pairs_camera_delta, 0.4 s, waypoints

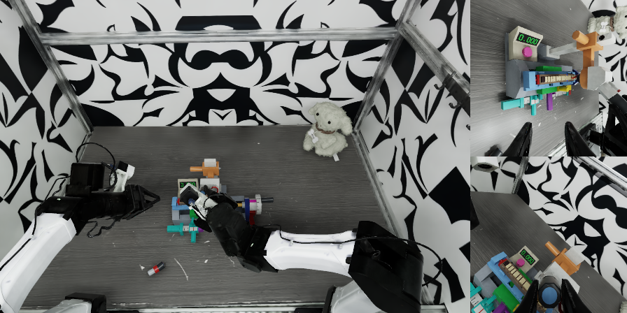R -85 99 755, -46 -52 72, 70 -71 -6, 23. L -231 125 777, 63 7 77, 71 -46 -54, 31. Camera 861, 0 -64 -77

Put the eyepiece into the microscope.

R: position x=+0 y=-2 z=-1 rotation rx=-0.5 ry=+0.0 rz=+0.0 grip=+15 | L: position x=+0 y=+0 z=+0 rotation rx=+0.0 ry=+0.1 rz=+0.0 grip=-1
